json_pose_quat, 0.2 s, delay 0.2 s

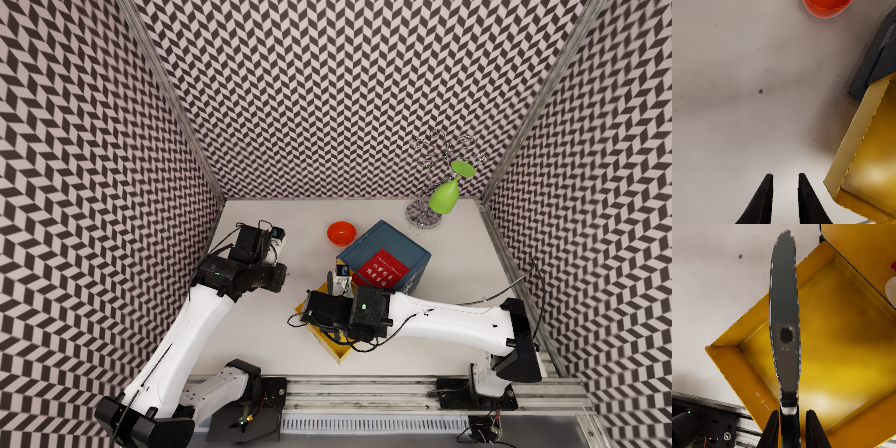R 148 69 211, 44 22 -87, 9 -98 -20, 14. L 245 226 238, 49 -16 -86, -31 -95 0, 15. Camera -113 55 889, 63 2 -78, 1 -100 -2
{"right": {"position": [0.148, 0.069, 0.211], "rotation": [0.108, -0.967, -0.023, -0.231], "gripper": 0.014}, "left": {"position": [0.245, 0.226, 0.238], "rotation": [0.042, 0.952, -0.154, 0.261], "gripper": 0.015}}

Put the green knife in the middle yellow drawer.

{"right": {"position": [0.156, 0.064, 0.178], "rotation": [0.024, -0.976, 0.008, -0.214], "gripper": 0.000}, "left": {"rotation": [0.042, 0.952, -0.154, 0.262]}}
